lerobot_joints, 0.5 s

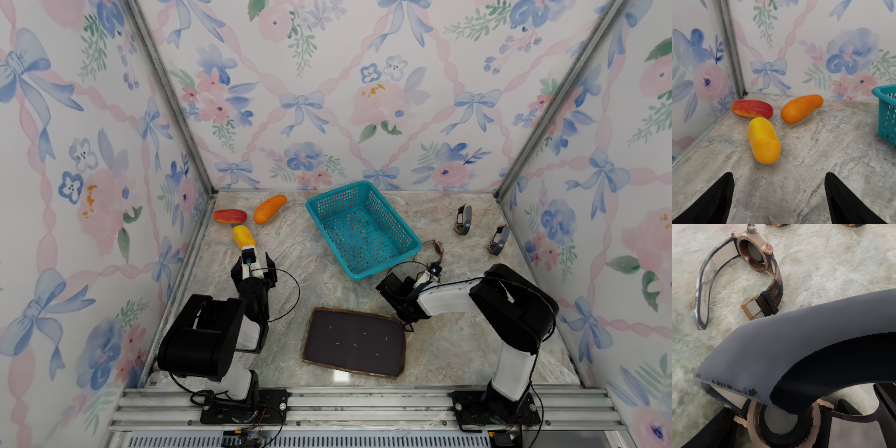R joints 43 109 47 -16 53 76, 318 -191 13, 63 -50 -59, -62 -78 0, 71. L joints -6 90 9 74 -19 0, 352 325 126, 97 23 -12, 23 -97 -3, 70. Camera -125 106 871, 63 -2 -77, 0 -100 2
{"right_j1.pos": 43.1, "right_j2.pos": 108.5, "right_j3.pos": 47.0, "right_j4.pos": -16.4, "right_j5.pos": 53.2, "right_j6.pos": 75.5, "right_grip.pos": 76, "left_j1.pos": -5.9, "left_j2.pos": 89.6, "left_j3.pos": 8.7, "left_j4.pos": 73.7, "left_j5.pos": -19.2, "left_j6.pos": 0.2, "left_grip.pos": 75}

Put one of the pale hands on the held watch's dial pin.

{"right_j1.pos": 43.1, "right_j2.pos": 106.5, "right_j3.pos": 48.2, "right_j4.pos": -20.6, "right_j5.pos": 53.4, "right_j6.pos": 76.3, "right_grip.pos": 67, "left_j1.pos": -9.9, "left_j2.pos": 85.1, "left_j3.pos": 9.0, "left_j4.pos": 66.2, "left_j5.pos": -20.5, "left_j6.pos": 1.5, "left_grip.pos": 52}
